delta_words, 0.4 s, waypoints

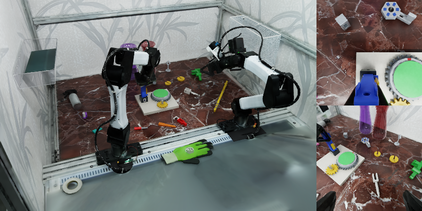R 249 639 1195, -72 46 51, 58 0 82, 93. L -82 739 1181, -19 85 49, 94 1 35, 22. Camera 861, 0 60 80, 100 0 0

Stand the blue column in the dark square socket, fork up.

R right 0 open 1 L down 2 tipaway 0 close 22
